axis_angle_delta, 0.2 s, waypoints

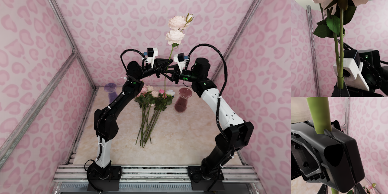R 428 -56 457, 37 93 -2, 93 -37 -3, 34. L 416 -76 527, 12 -92 37, -98 -16 -8, 2. Camera -117 43 885, 64 1 -77, 0 -100 -2

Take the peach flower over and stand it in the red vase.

right position: 0.0 0.0 0.0; gripper: 0.0
left position: 0.0 0.0 0.0; gripper: 0.0
